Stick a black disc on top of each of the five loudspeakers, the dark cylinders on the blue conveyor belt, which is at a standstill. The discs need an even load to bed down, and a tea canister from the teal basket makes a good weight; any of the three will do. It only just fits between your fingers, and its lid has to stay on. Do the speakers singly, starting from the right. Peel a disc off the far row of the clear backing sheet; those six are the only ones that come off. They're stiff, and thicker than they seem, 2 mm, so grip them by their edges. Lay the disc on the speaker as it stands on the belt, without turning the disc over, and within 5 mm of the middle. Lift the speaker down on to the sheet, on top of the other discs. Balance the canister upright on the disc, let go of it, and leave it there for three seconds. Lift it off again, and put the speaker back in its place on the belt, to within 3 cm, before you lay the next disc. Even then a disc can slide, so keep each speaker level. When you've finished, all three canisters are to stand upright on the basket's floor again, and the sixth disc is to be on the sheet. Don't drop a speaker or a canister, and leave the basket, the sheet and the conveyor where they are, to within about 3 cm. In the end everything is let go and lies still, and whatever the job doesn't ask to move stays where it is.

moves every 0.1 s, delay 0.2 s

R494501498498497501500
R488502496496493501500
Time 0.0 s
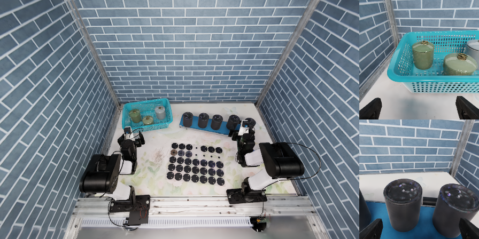C551 R594690383521516597598492480090 L424693372477521595597503522090

R480502492494488502500
R474503490493485502500
R469507489491482502500
R466512488488481502500
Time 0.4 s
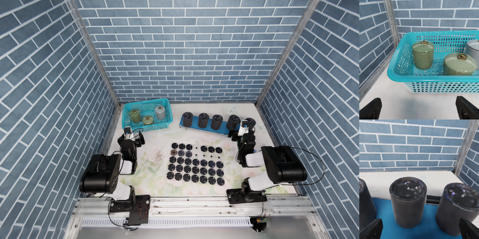C551 R591689382514518597599492487090 L424693372477521595597503522090

R464515487487480501500
R463514486486480501500
R462514486486479500500
R462511487487478499500
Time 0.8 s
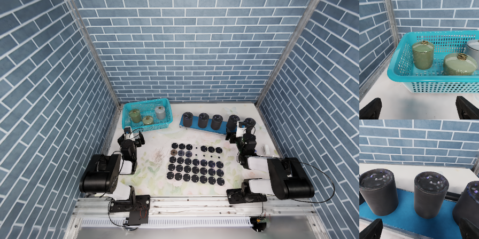C551 R582691378496528596600494505090 L424693372477521595597503522090

R460507487487477499500
R459506487488476498500
R456505485488475497500
R456506483487474496500
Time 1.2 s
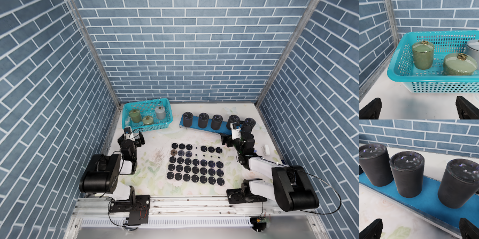C551 R571694374477540589596496526090 L424693372477521595597503522090

R455507482487474495464
R456505481487474495464
R456507480488474494481
R457510480487474493500
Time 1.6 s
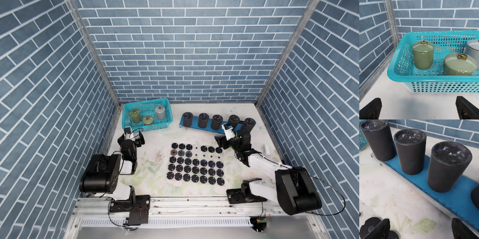C551 R559696370459551575587497549055 L424693372477521595597503522090

R458514479487474492500
R459515479488474492500
R465520481491478493500
R473521484493482494500
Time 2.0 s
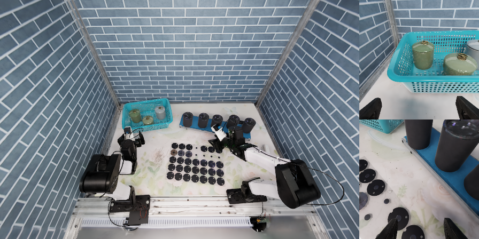C551 R546700365447563556572499569054 L424693372477521595597503522090

R483516489496487497500
R488511495499491499500
R490508499501494500500
R491508500502495501500
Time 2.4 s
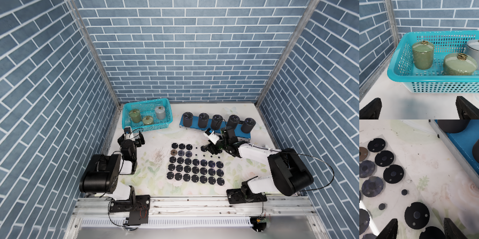C551 R541708360444571543562502578054 L424693372477521595597503522090

R492509500502496501500
R494506499502496501500
R494505499501497501500
R494505499501497502500
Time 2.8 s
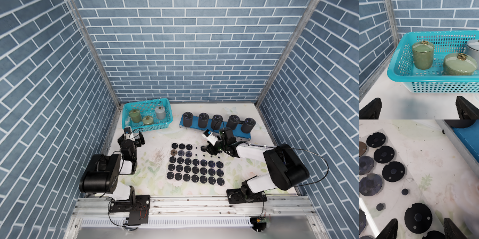C551 R540711360444571542561501579054 L424693372477521595597503522090

R495507498501497502500
R495509497501497501500
R495507498501497501500
R495503499501497502500
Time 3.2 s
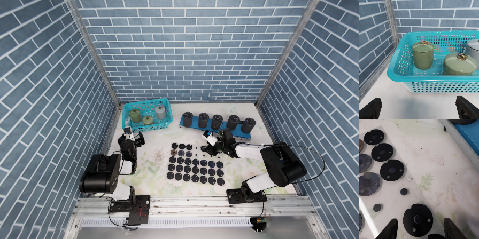C551 R539714360444571542561501580054 L424693372477521595597503522090

R495500499501497502500
R496499498501497502500
R496499498501497501500
R496500498
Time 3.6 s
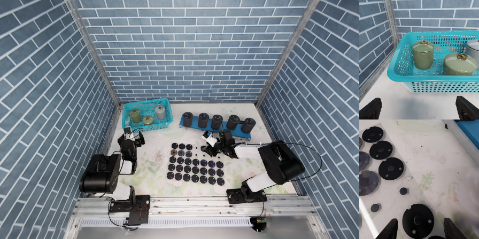C551 R539714361443570542560501580054 L424693372477521595597503522090

R497500497
R497500497
R497501497
R498500499
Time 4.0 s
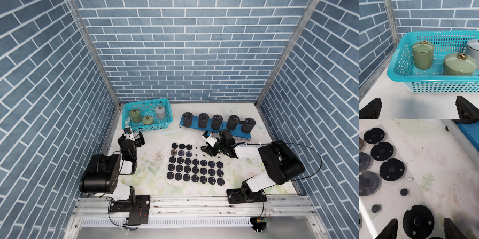C551 R539714361442570542559500581054 L424693372477521595597503522090

hold
hold
hold
R499505501
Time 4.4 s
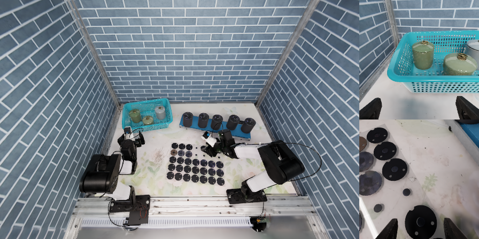C551 R538714360441570541558501581054 L424693372477521595597503522090

R498509501
R499508501
R499507502
R499505503
R499507503
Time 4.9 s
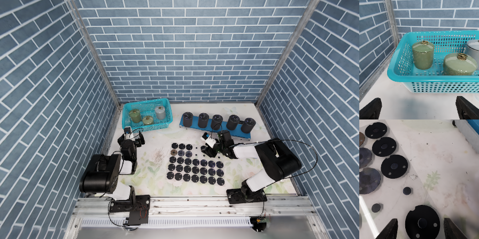C551 R538717360441570540558501582054 L424693372477521595597503522090

R500506502
R500505503
R500505503
R500504502
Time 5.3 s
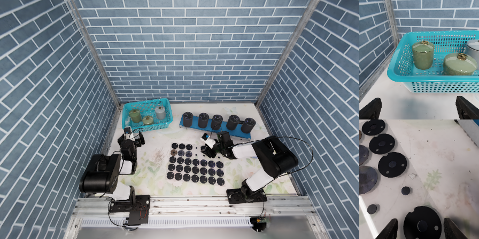C551 R537719360441570540558501582054 L424693372477521595597503522090

R501502501
R501502500
R501502500
R501502500
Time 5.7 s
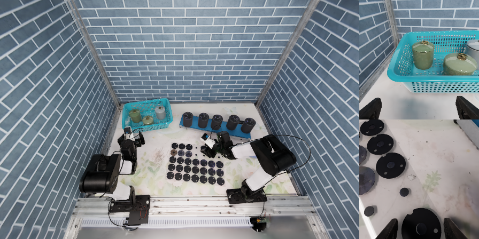C551 R537720361441569541557500582054 L424693372477521595597503522090

R502502500
R502502499
R502502499
R502502499
R502502499
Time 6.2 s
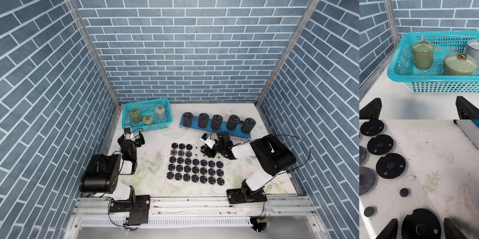C551 R537720361441569541557500582054 L424693372477521595597503522090

R502502499
R502502499
R502502499
R502502499
R501503500
R501503500
R501503500
R501503499
R502503499
R502503499
R501503499
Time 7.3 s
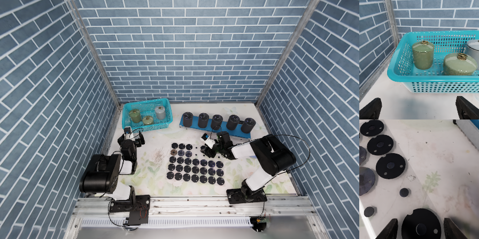C551 R537720361441569542558500582054 L424693372477521595597503522090

R501503499
R501503498
R501502498
R501502498
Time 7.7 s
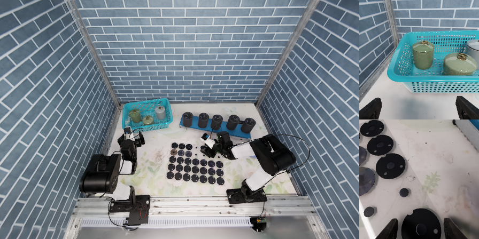C551 R537720361441569542558500582054 L424693372477521595597503522090

R501502498
R501502498
R501502498
R501502498499500500482
R501502498499500500482
R501502498499500500491
R501502498499500499494
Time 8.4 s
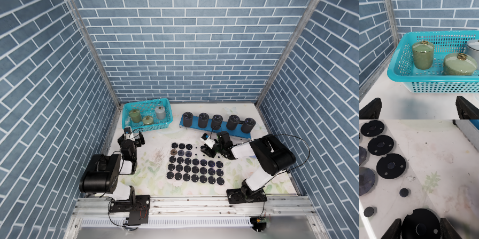C551 R537720361440569542558500582043 L424693372477521595597503522090

R501502498499500499494
R501502498499500499493
R501502498
R501502499499500500504
hold
R501501499499500500490
hold
R501501499499500500504
R499498501501500500500
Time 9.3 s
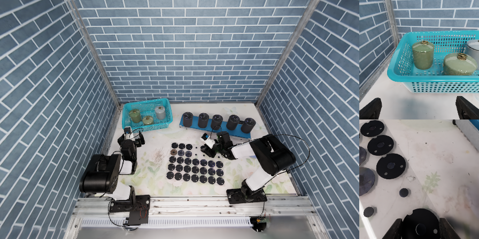C551 R537720361440569542558500582043 L424693372477521595597503522090

R498494502
R497491504506500499490 L500498501498500500500
R496487505510500497490 L501497502497500499500
R495484506515500495504 L501493503496500499500
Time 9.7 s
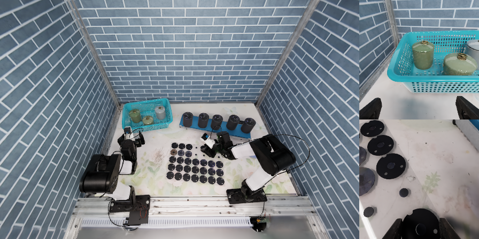C551 R537720361441569542558500582043 L424693372477522595597503522090

R495483507518500493500 L502488506496501498500
R495480509521499494500 L503486507495501498500
R495477511522499494500 L503489507494501497500
R495472513520498498490 L503492506492501497500
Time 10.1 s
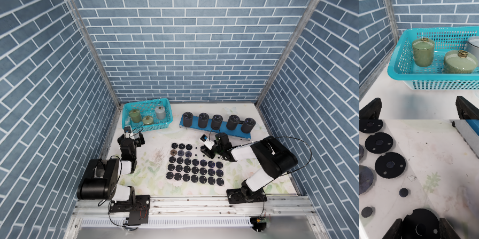C551 R536719360446569549558488581043 L424691372477526594597503523090

R495466515518498501490 L504494506491501497500
R497460516513499504504 L504493506491501497500
R498453516510500506500 L505491505491501497500
R498448517507500508500 L506491505491501497500
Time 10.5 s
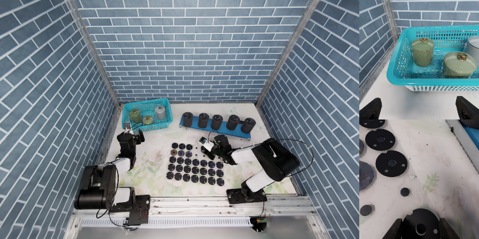C551 R537718360450568553555479580043 L424689374478534592597503522090

R498445519506501509490 L506490506491501497500
R497444518505500509490 L506489506490501496500
R497446515503499509504 L506489506489501496500
R499446513502499510500 L507488507489502496500
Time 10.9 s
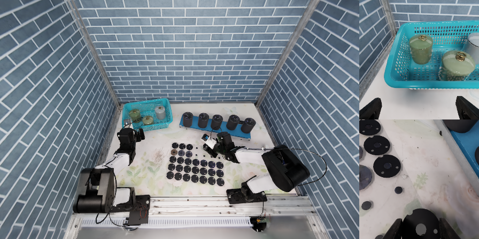C551 R541711361451569553558480579043 L425687376479543588598503522090

R499445513502500510500 L507490506488502496500
R501445512502500510490 L508493507487502496500
R502444513502500510490 L508496507486501496500
R506443514501501510504 L509498507485501496500
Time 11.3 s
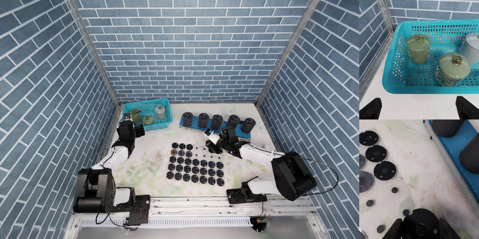C551 R544703362451572550561487578043 L426683379481551584598502520090

R509442514501502510500 L509498507485501496500
R514442516502503510500 L510498508484501496500
R519442517502504509490 L510498509484501496500
R512452514505502508490 L508500504488501497500
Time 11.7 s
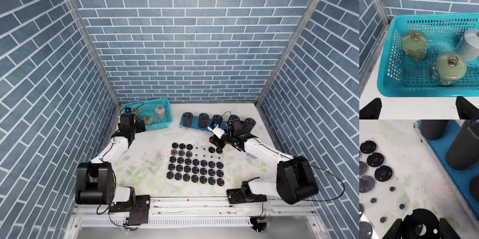C551 R550694365452574547567496574043 L428681383484562577598502519090

R514456516506502507504 L507501503489501497500
R520461517507502506500 L507502503489501497500
R527458524508504506500 L509499508489501497500
R531460529510505505490 L510498510489501497500
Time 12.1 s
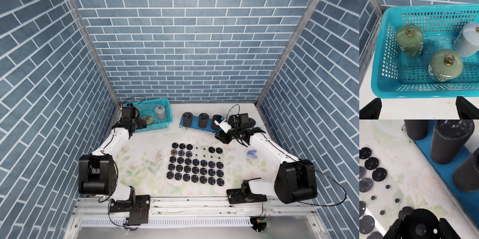C551 R558688367454576546573503568043 L430681385486571569598502518090

R530466529511504505490 L510499510489501497500
R532471529511504504504 L510501510488500497500
R520471525512501503500 L508502505491500497500
R521469527514501502500 L509503505490500497500
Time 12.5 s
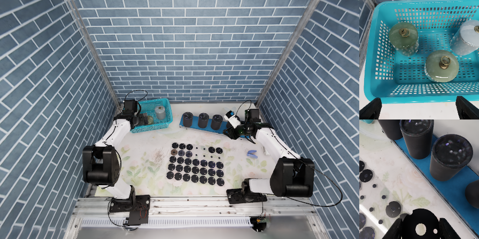C551 R572686372458577549581507559043 L432681390489578562599501517090

R525468530515502502490 L509504507490500498500
R533469534515505501490 L511504513489500498500
R526470531515503501504 L509503508491500498500
R525469531515502500500 L508504506491500498500
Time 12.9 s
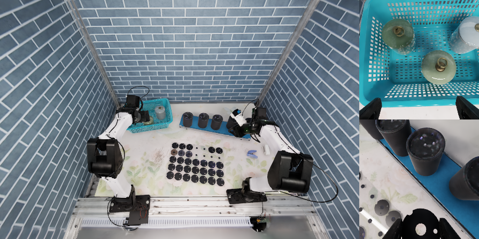C551 R582686376462577551585508552043 L434682394490583555599501516090

R529468533516503500500 L508504506490500498500
R537468537516505499490 L510504511490500498500
R528469532516503499490 L509505507491500498500
R528468533516503498504 L509506503491500498500
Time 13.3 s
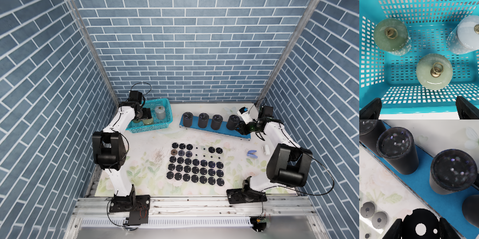C551 R591687380466577553589509545043 L436683399491587549599501516090

R531467535516503498500 L508506503490500498500
R538467538516505497500 L509505507490500498500
R532468534516503497490 L508505505492500498500
R526471531516502497490 L508508502491500498500
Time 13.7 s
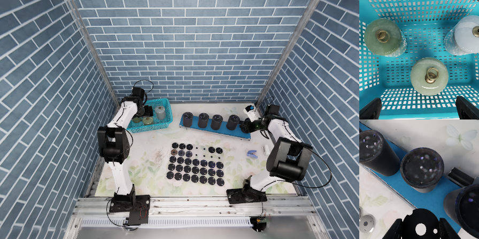C551 R601687385470577556592509537043 L438684403493590543599500516090

R522473530516501497504 L508509500491500498500
R522474530516501496500 L508509503492500499500
R521473530516501496500 L507510501492500499500
R519471529516501496500 L506508500492500499500
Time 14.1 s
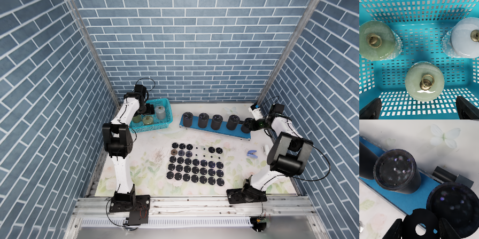C551 R608690387473578557594509533043 L440686406494592538599500515090

R517469528516500496490 L505506499494500499500
R514471525516500496490 L504506497495500499500
R511474523515500496504 L503508496495500499500
R510477522515499496500 L504510497495500499500
